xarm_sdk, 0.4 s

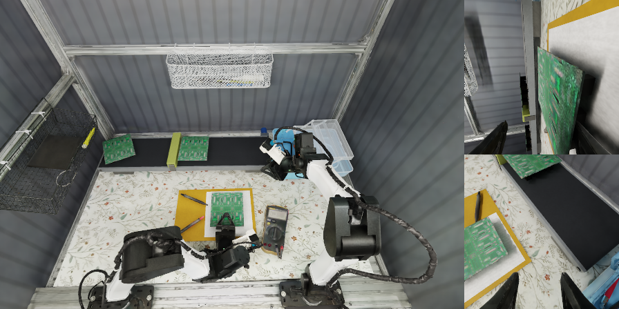R 407 -196 170, 44 62 -65, 81 -58 0, 41. L 235 -36 57, 98 -5 -20, -20 0 -98, 65. Camera -118 -56 891, 63 -1 -78, -3 -100 -1
right.set_servo_cartesian([406.7, -195.9, 169.9, -179.9, -49.6, 54.4])
right.set_gripper_position(387)
left.set_servo_cartesian([235.1, -35.6, 56.8, -101.6, -0.5, -93.1])
left.set_gripper_position(611)

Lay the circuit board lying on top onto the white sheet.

right.set_servo_cartesian([406.9, -195.9, 170.1, -180.1, -49.6, 54.5])
right.set_gripper_position(392)
left.set_servo_cartesian([235.1, -33.5, 55.8, -101.3, 0.1, -92.8])
left.set_gripper_position(618)
